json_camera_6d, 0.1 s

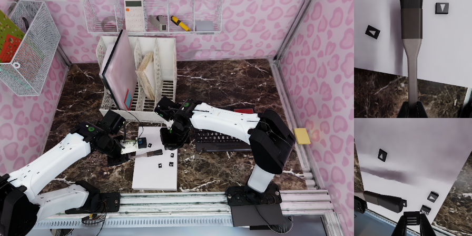R -33 112 821, -32 58 75, 92 2 38, 16. L -190 151 822, 29 45 84, 19 84 -51, 10. Camera 875, -2 -50 -87
{"right": {"position": [-0.033, 0.112, 0.821], "rotation": [-0.205, -0.813, 0.545, 0.924, 0.023, 0.382], "gripper": 0.016}, "left": {"position": [-0.190, 0.151, 0.822], "rotation": [0.938, -0.308, -0.162, 0.187, 0.838, -0.513], "gripper": 0.010}}

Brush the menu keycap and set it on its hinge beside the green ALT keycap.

{"right": {"position": [-0.039, 0.102, 0.804], "rotation": [-0.236, -0.834, 0.499, 0.890, 0.020, 0.455], "gripper": 0.011}, "left": {"position": [-0.173, 0.149, 0.822], "rotation": [0.926, -0.351, -0.139, 0.240, 0.832, -0.500], "gripper": 0.000}}
